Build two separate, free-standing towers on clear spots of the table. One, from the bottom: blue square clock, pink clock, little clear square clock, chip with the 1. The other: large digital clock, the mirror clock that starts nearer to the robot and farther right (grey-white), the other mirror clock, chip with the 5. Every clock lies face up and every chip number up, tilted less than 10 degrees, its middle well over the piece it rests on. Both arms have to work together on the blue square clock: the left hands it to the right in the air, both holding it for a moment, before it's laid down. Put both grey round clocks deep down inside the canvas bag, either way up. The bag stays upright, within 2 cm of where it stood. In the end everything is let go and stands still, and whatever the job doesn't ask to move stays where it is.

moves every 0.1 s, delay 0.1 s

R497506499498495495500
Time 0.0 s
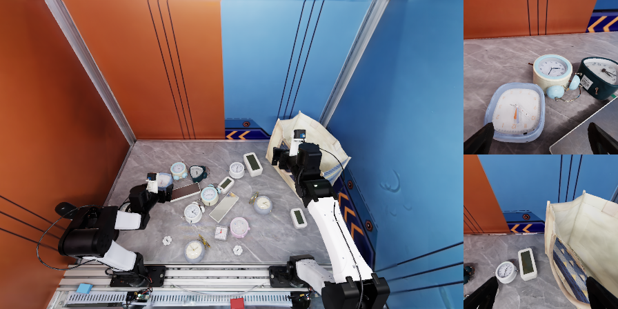C550 R552644374492535593599508506094 L416708374514539591599498485094

R493512497497490489500
R490517495495485485500
R488522495494482482500
R487523494493480481500
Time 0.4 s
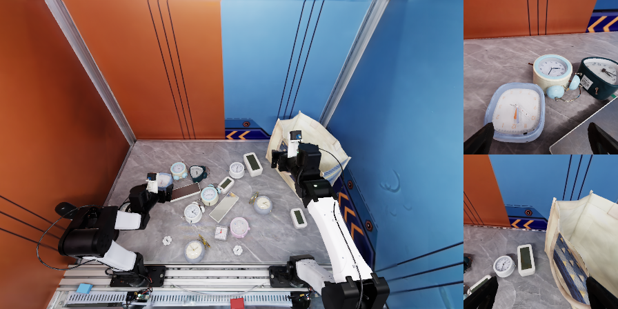C550 R550646373487538592599499514094 L416708374514539591599498485094

R486525494493479480500
R486526494492479480500
R486526493492478480500
R486524493493478480500
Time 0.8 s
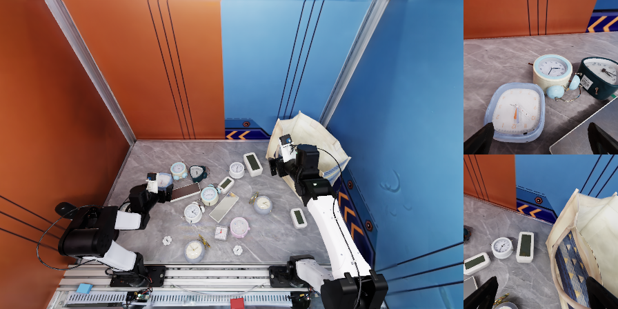C550 R546653371479547586593483532094 L416708374514539591599498485094

R487521493493478480500
R487518493494478480500
R486516493495478481500
R485515493495478481500
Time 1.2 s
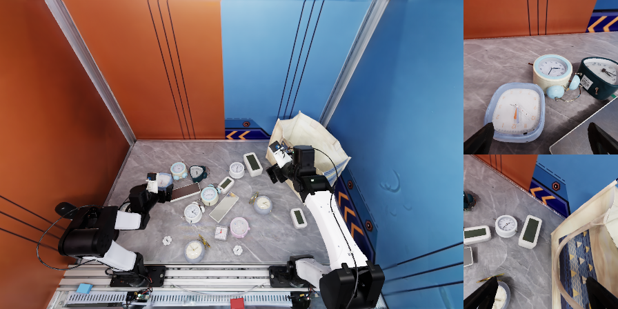C550 R544661369474559577580469551094 L416708374514539591599498485094

R485515493495478481500
R483515493495477481500
R484515492494478481500
R485516491494478481460
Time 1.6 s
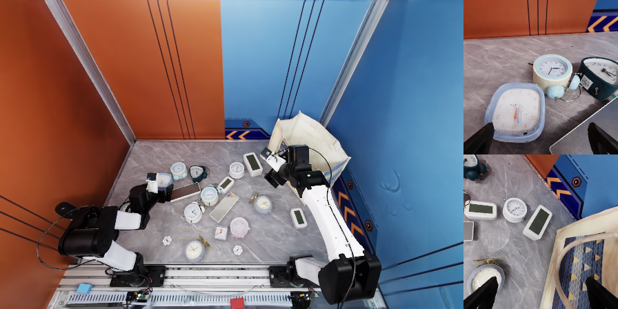C550 R541667368472568568562459567094 L416708374514539591599498485094

R486516491494478481460
R489518491494479480460
R490518492494480480464
R490518492494480480473
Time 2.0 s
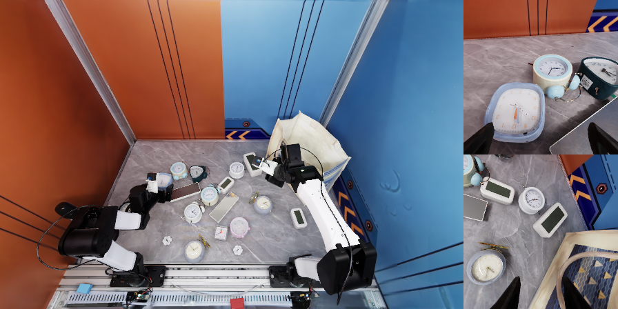C550 R537672366472577557538454580037 L416708374514539591599498485094

R490517492494480480491
R491517492494480480500
R492517492494480479500
R493518491493480479500
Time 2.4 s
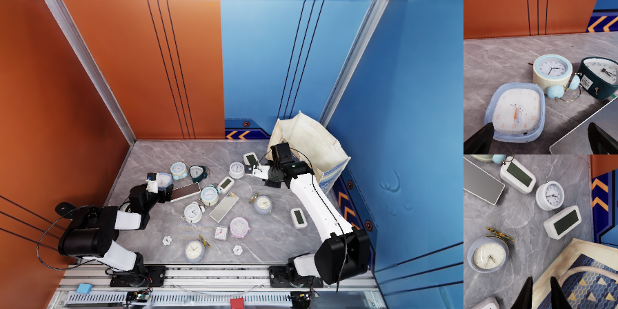C550 R534678364476584549516454587020 L416708374514539591599498485094

R493519491493480479500
R493519491493481479500
R494519490493481479500
R494518491493481479500
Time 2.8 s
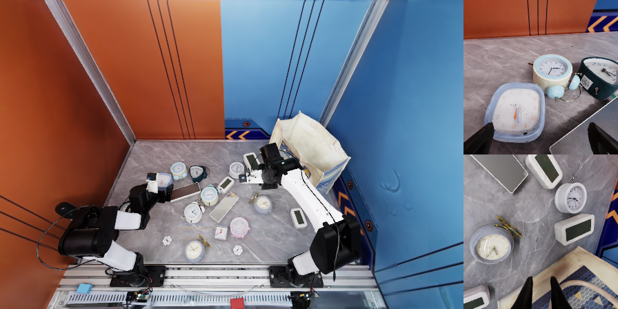C550 R530684362486591539486459590020 L416708374514539591599498485094

R495518491493481479500
R495518491492480479500
R495518490492480479500
R495518490492480479500
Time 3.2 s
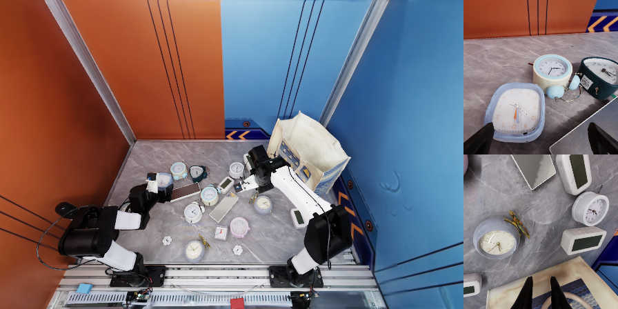C550 R527690360496595532462469587020 L416708374514539591599498485094

R496518490492481479500
R499512492494486484500
R501510492494488484500
R501509493495488485500
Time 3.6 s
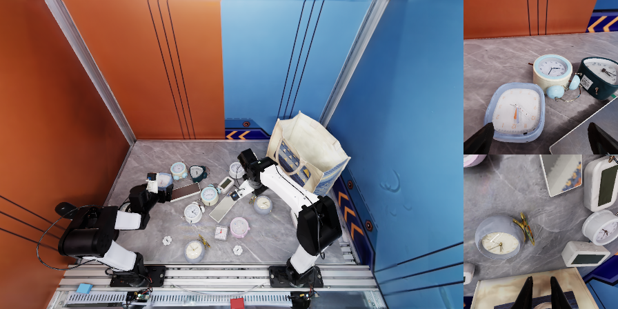C550 R524695359505596528445479581020 L416708374514539591599498485094

R499510493494488485500
R501509492494491488500
R502507493494492489500
R502506492495492489500
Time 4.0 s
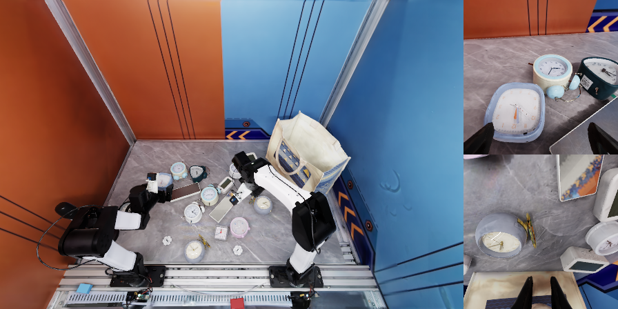C550 R523698358513595527435488575020 L416708374514539591599498485094

R500507492494491488500
R500509491494490488500
R502508492494492489500
R504505493495495492500
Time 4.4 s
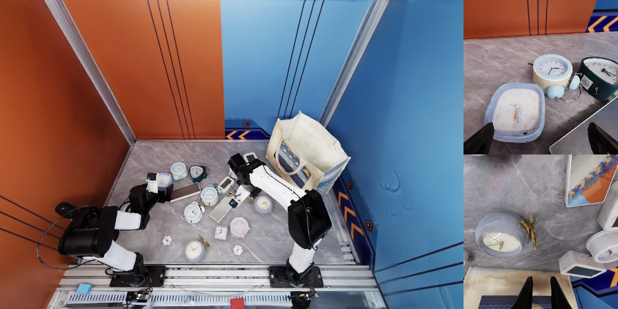C550 R522700358518595526429494570020 L416708374514539591599498485094

R505503493496497493500
R504501494496498495500
R504501493496498495500
R504502493496498495500
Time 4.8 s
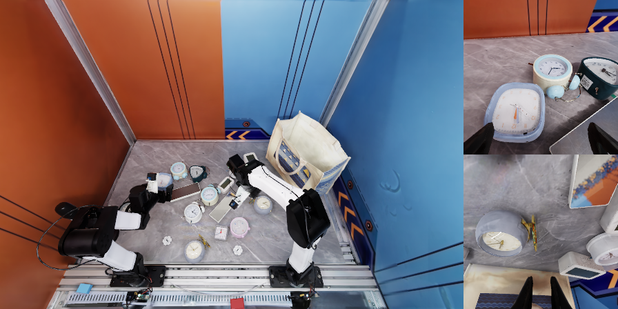C550 R522701358520594527427496568020 L416708374514539591599498485094

R504502493496498495500
R503502494496498496500
R503501496497499497500
R502500498
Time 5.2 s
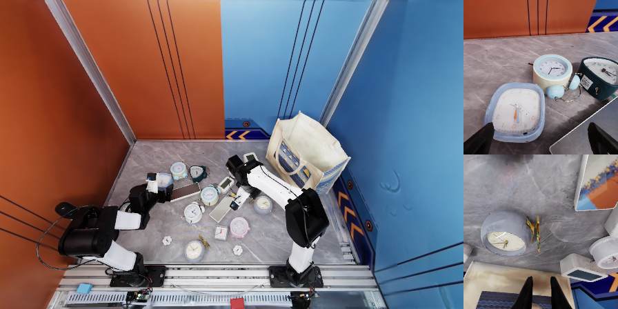C550 R522701357522594525426500567020 L416708374514539591599498485094

hold
hold
hold
hold
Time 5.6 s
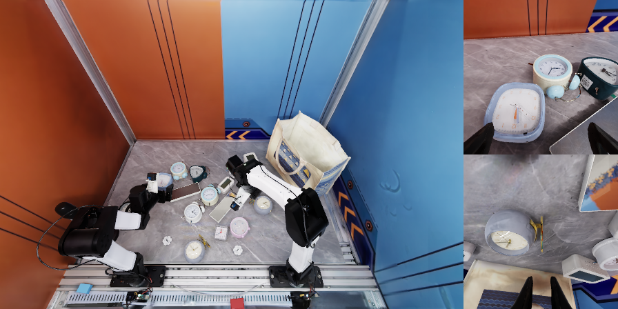C550 R523701356524594523426503567020 L416708374514539591599498485094

hold
R502513504
R504525507
R505525507
R506528507
R507525509
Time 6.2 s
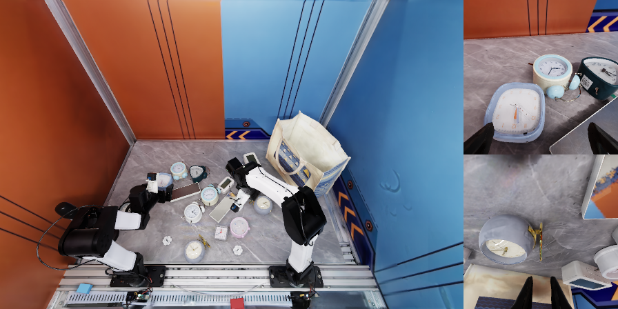C550 R523706357524594523425504566020 L416708374514539591599498485094

R507523509
R507522507
R506520507
R506518506
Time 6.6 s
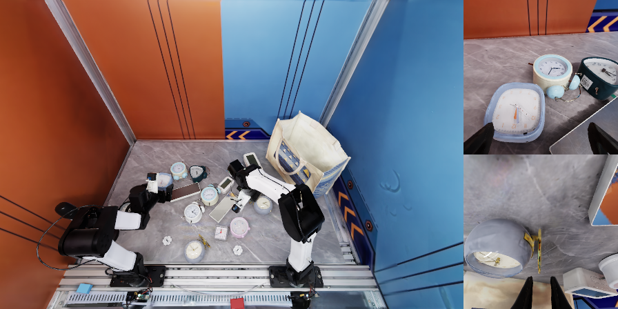C550 R524712359524594523425503566020 L416708374514539591599498485094

R506516505
R505515504
R505514503
R506514502
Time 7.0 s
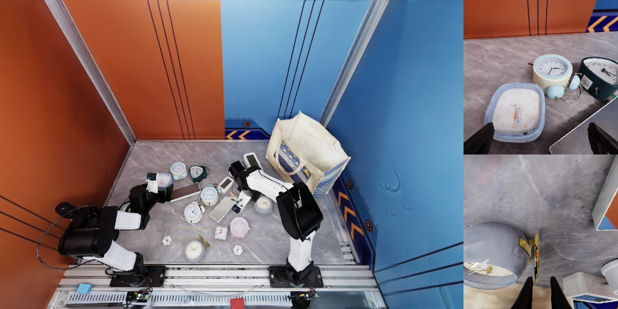C550 R525715360524594524425502566020 L416708374514539591599498485094

R507514501
R506511501
R505509500
R504507499
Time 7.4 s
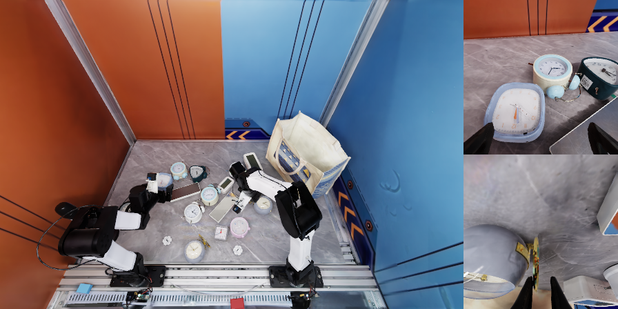C550 R525718361524594524425502566020 L416708374514539591599498485094

R505506499
R505506498
R505506498
R504505498499502501480
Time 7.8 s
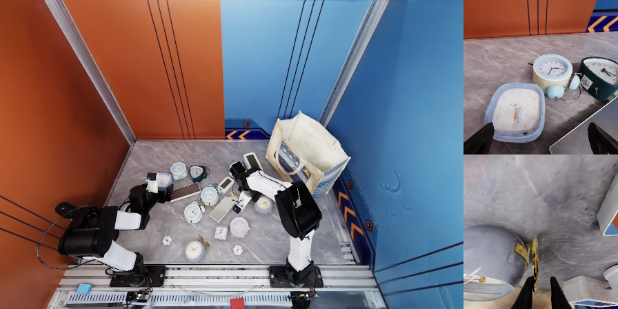C550 R526718361524594524425502566020 L416708374514539591599498485094

R502503499499501501480
R500502500500501501494
hold
hold
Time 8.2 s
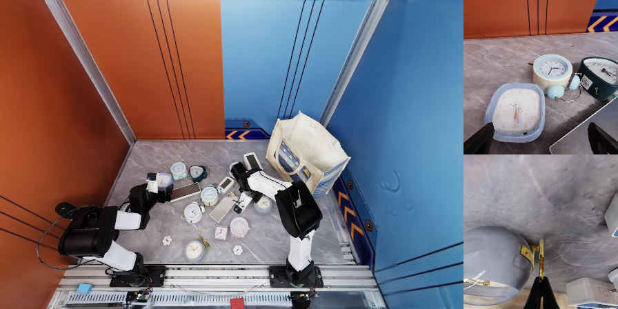C550 R527719361524594524425502567003 L416708374514539591599498485094

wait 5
R500484499
R500467499
R502448499
R502431499
R506429498502504505497
R510436492502508509497
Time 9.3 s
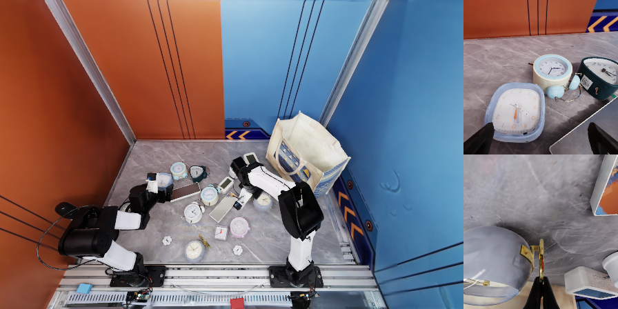C550 R526709362523595522426502568003 L416708374514539591599498485094

R515448488500513513497
R515455486500516515497
R513457487501517518497
R511455489502518519497
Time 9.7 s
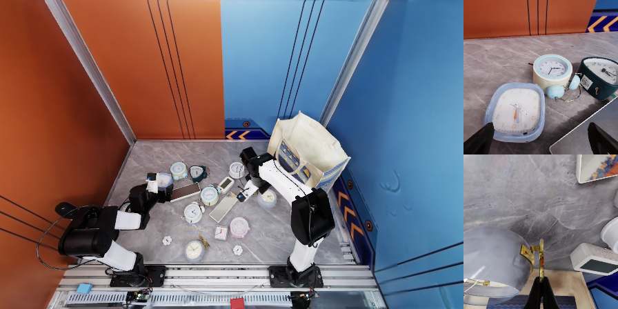C550 R531699361516597520435495576003 L416708374514539591599498485094

R510454490503518520497
R509453490504518521497
R508454489504518521497
R507454489504517521497
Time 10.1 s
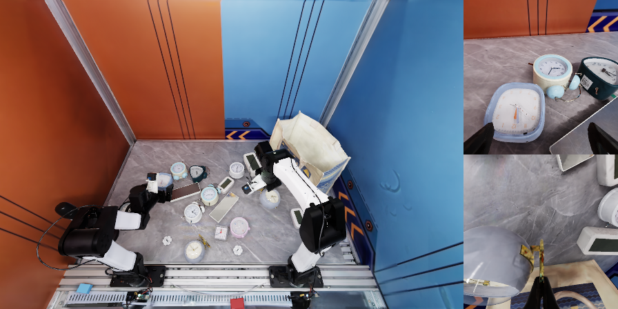C550 R537690359502598518456484589003 L416708374514539591599498485094

R506454490504517522497
R506454490504517522497
R505453490504517522497
R504453489505517522497
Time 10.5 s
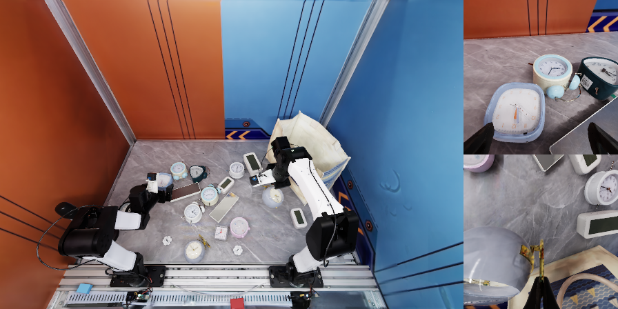C550 R542681357488597520479477595003 L416708374514539591599498485094

R504452489505517523497
R504453489505517523497
R503452490505517523497
R502452490505517523497
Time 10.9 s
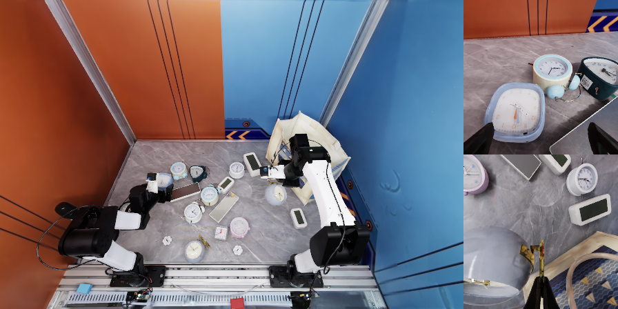C550 R547673355475593526504475597003 L416708374514539591599498485094

R502452489506517523497
R502451489506517523497
R502450489506517523497
R501450489507516523497
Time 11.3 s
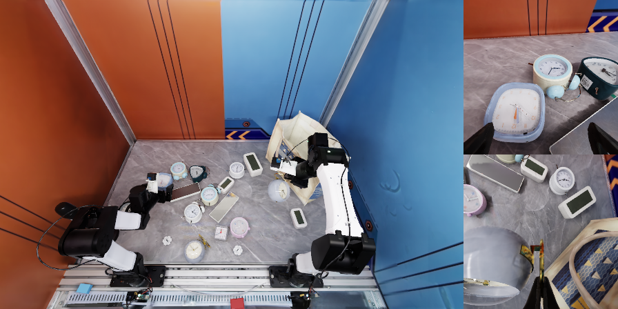C550 R552665353465588533529477593003 L416708374514539591599498485094

R501451489507516523497
R500451488507516523497
R501451490507516523497
R501451492507516523497
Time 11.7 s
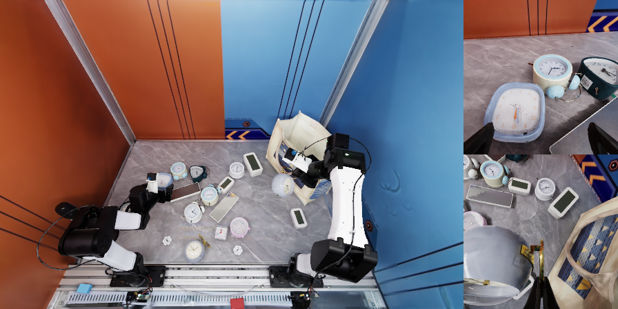C550 R558656352457580543552483584003 L416708374514539591599498485094

R502454494507516523497
R502455495507516523497
R510453499509516519497
R517449503511515515497
